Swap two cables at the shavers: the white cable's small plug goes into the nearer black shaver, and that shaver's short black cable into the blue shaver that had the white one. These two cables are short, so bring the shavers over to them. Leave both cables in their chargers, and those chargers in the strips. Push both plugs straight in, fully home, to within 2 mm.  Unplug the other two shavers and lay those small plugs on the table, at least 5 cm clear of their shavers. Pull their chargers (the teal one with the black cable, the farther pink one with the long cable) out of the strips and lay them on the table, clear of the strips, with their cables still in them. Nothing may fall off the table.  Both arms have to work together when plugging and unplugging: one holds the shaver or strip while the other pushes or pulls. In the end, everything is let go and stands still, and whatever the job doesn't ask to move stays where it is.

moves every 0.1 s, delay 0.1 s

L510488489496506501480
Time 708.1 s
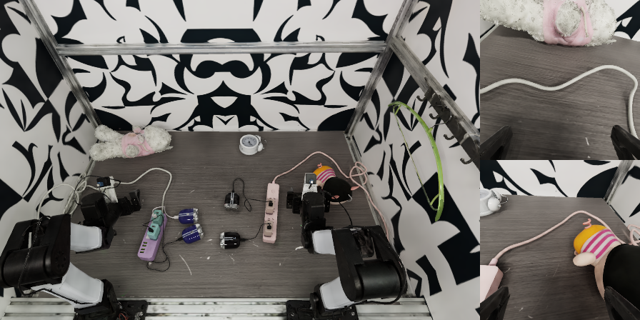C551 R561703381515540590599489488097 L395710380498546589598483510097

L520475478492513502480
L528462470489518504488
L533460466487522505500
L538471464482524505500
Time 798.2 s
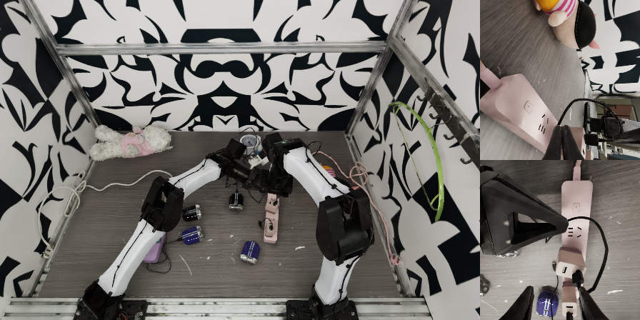C551 R526693370490599507598511486046 L529708383588535467521410461000

R504484493496501498500 L500497500
R508487492496500498500 L500497500
R510489492496500498500 L500497500
R508493493497500499500 L500497500
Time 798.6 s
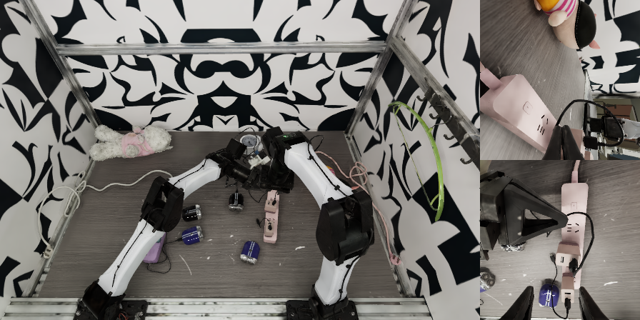C551 R527688369491599506599509486046 L529708383588535467521410462000

R506495495 L500497500
R503497496 L500497500
R502497497 L500497500
R501497497 L500497500
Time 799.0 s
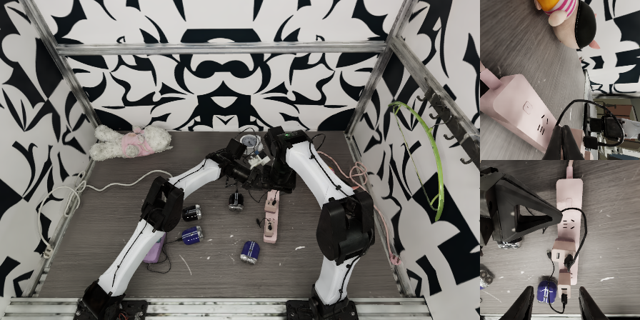C551 R528688369492600505599508485046 L529708383588535467521410462000

R502497497 L500498500
R501497498 L500498500
R501498499 L500498500
L500498500
L500498500
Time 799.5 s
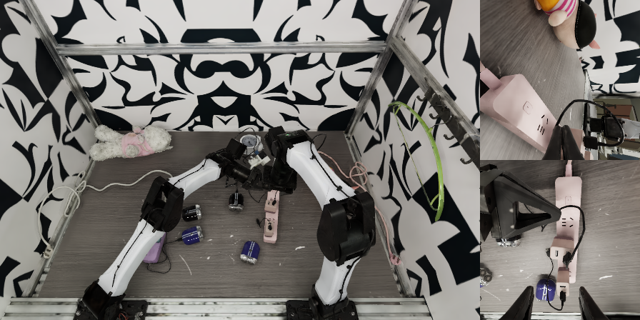C551 R529687368492600504599508486046 L529708383588535467521410462000

L500498500
L500498500
L500498500
hold
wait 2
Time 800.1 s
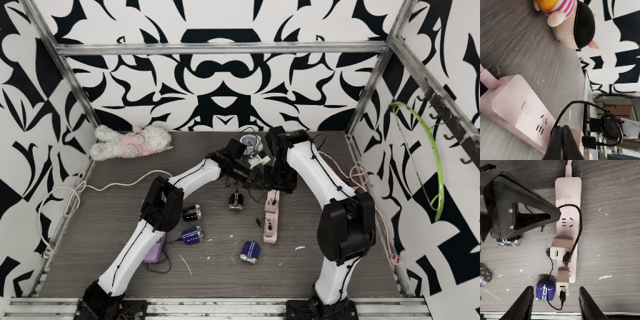C551 R529687368492600504599508486046 L529707383588535467521410461000

hold
hold
hold
R499512499501500501517
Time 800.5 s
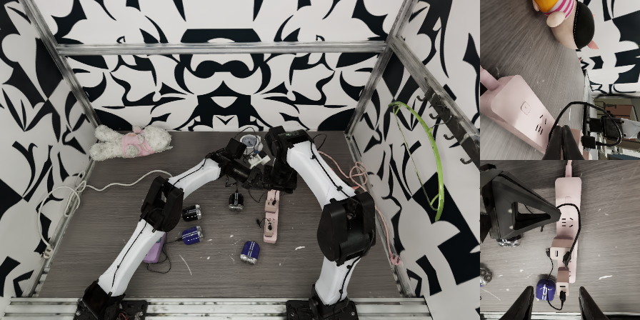C551 R529687368492600504599508486046 L529707383588535467521410461000

R499524498502500501517
R499535496501500500510
R498539498500500500500
R497537502499499500500
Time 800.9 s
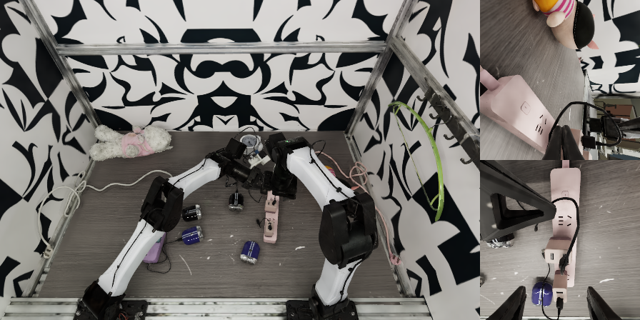C551 R529695366493600503599508486062 L529707383588535467521410461000

R497536503497500499500
R497536503494500498500 L503509499499501501500
R497541500491500497500 L506518498498502501500
R499540498489500497500 L508524498498502502500
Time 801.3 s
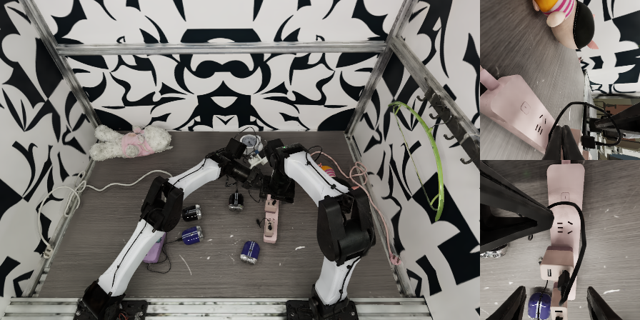C551 R529702367494600501599507486062 L529705383588535467521410461000

R499537496490500497500 L509537496497503502500
R499531496491500497500 L506549493494502504500
R499526497493499497500 L504552493493502505500
R499519498495500498500 L501542495494501505500
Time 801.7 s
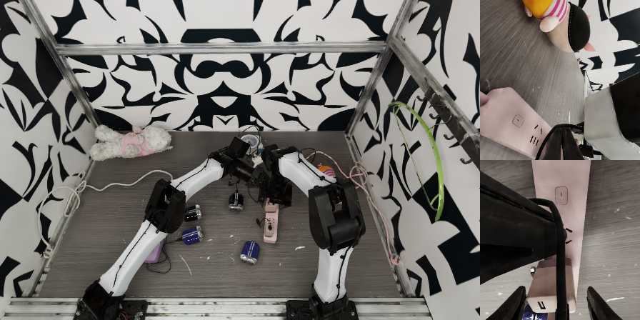C551 R529710367496600493599503485062 L532708383587534466519411459000

R499514499497500499500 L500534497495501504500
R498510499498500499460 L497534498495500504500
R498510499498500499460 L496537499495499505500
R499510498497500499460 L494548498494498508500
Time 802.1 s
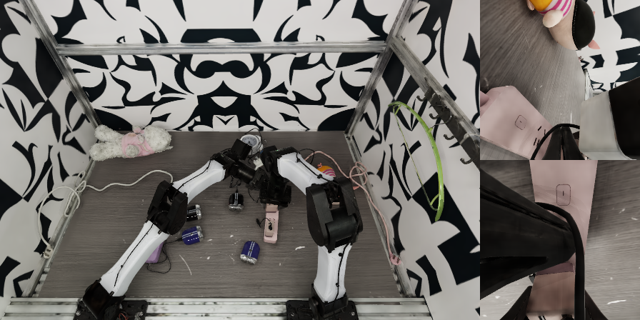C551 R529711367496600492599503485042 L533708382587535465519411459000

R500510498497500499460 L492557498492497510500
R500510498497500499460 L490569497491496514500
R500510498498500499460 L487578497491495517500
R500509498 L479600492488494524500
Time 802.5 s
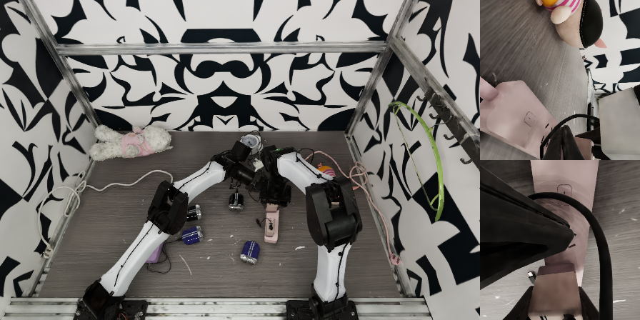C551 R529711367496600492599502485042 L532714382586538466524411461000

R500509498 L472614488486493529500
R499506499 L464627482485492534500
R499503500500500500490 L455648478483491541500
R498498501501500504490 L449659474481490545500
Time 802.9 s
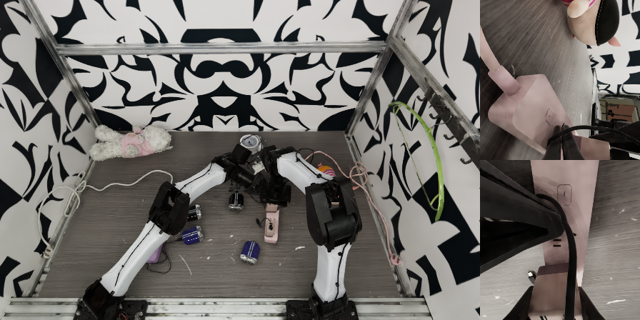C551 R529711367497600491599502485042 L532716382585539466525411462000

R497494502503500508490 L443670470480490549500
R496490504505500513490 L443669470480490548500
R494487504506499517490 L443669470480490548500
R492484506507499520490 L444668470481490548500
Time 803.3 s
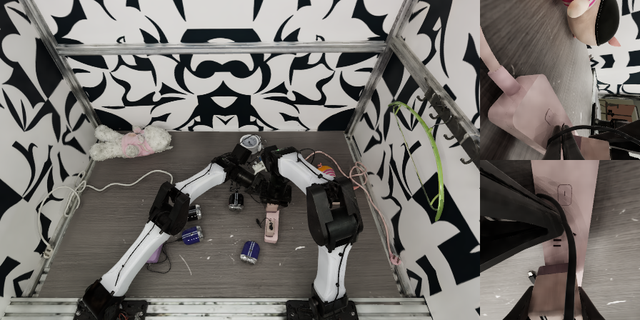C551 R529711367493599492599506485042 L532716382585539466525411462000

R490482507508498521490 L444667470481490548500
R488480507508498518490 L443667470481490548500
R486478508508498515490 L442668471480490548500
R484476508508499510490 L442669470480490549500
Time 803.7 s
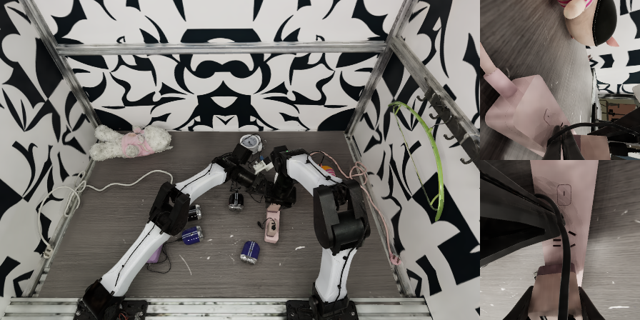C551 R530711367484599493598514485042 L533715382586539466524411461000

R484474509508499507490 L442669470480490549500
R490471503502499500490 L457638478483491538500
R497467497497500492490 L471606487487493527500
R497467498497500492490 L482573492491496517500
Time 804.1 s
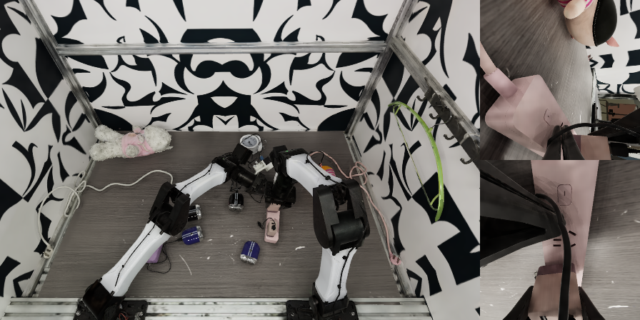C551 R530710367489599491598510486042 L533715382586538466524411461000

R497469498499500493490 L491544497493498508500
R498471497502501497490 L495526498495500504500
R499474497 L499509499498501499500
R499476498503501500490 L499512500
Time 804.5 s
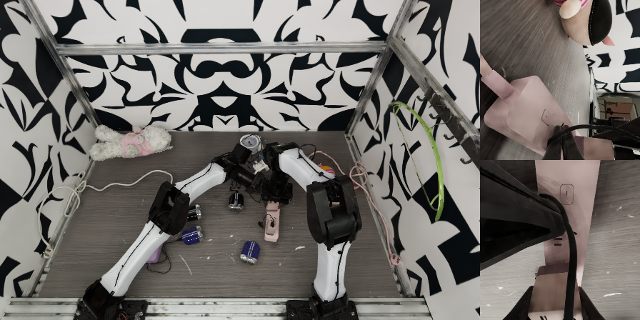C551 R529708367494599488599504486042 L533714382586537465522410461000

R500477498 L498516500
R499477498 L498517500
R499479498503500501490 L498518500497500502500
R499482499503500501490 L497520501497499503500
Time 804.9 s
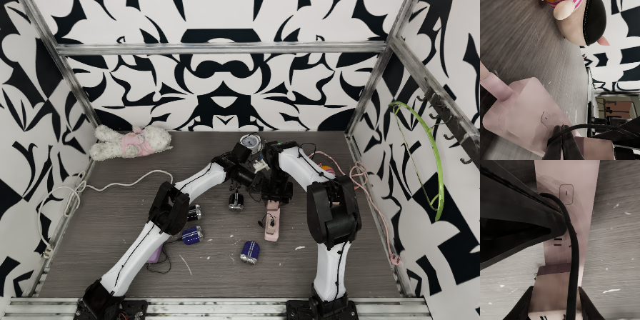C551 R529706366495599487599503485042 L533712381586534463519410461000

R499484500503500501490 L497522502498498504500
R499490501 L496526502497498505500
R499493502 L496529502497497507500
R499494502 L496529502497497507500
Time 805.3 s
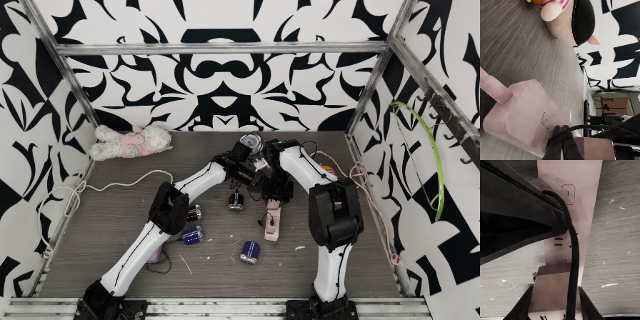C551 R530704366495599488599503485042 L533710381587531462515409460000

R499494502 L496528501497497507500
R499495502 L496528501497497507500
R499495503 L497528501497497507500
R499495503 L496528501497497507500
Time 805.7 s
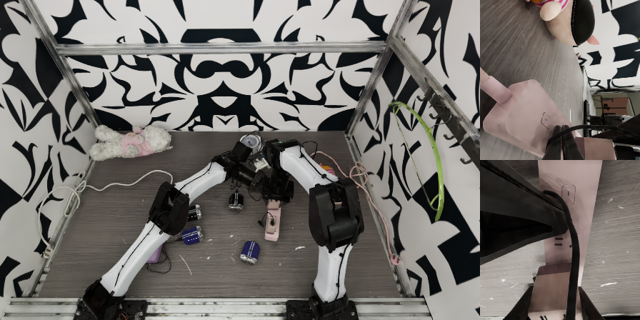C551 R530704366495599488599503485042 L534710381587531462515409460000

R499496503 L496528501497497507500
R499497503 L496529501497497507500
R499497503 L496529501497497508500
R499498503 L496529501497497508500
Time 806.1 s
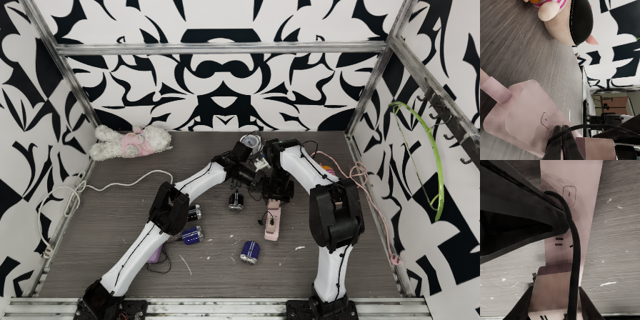C551 R530703366495599489599503485042 L534709381587531461514409460000

R499498503 L496530501497496508500
R499501502 L495533501496496508500
R499502502 L495534500496496509500
R499502502 L495533501496496509500
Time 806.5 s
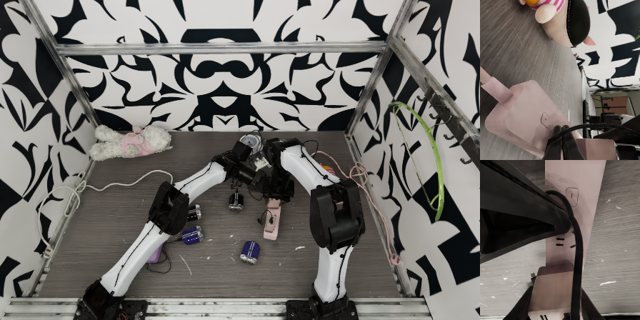C551 R530702366495599490599503485042 L534709381587530461514409460000

R499502501 L495531501496496509500
R499502501 L495531501496497509500
R499503501 L495530500496497508500
R500504500 L496528500496498507500
